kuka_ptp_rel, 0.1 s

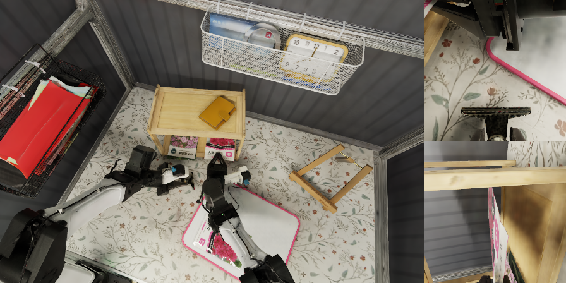R joints 43 134 81 38 29 96, 496 59 85, 95 21 -24, -23 -5 -97, 5. L joints -5 104 54 -10 44 49, 381 154 58, 32 -73 -60, -91 -41 1, 19. Camera 232 -1 807, 40 13 -91, 30 -95 0

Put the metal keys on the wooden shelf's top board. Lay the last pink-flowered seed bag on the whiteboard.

R: PTP_REL {A1 -0.01, A2 0.05, A3 -0.01, A4 -0.06, A5 -0.01, A6 0.00}
R: GRIP(0.0)
L: GRIP(6.8)
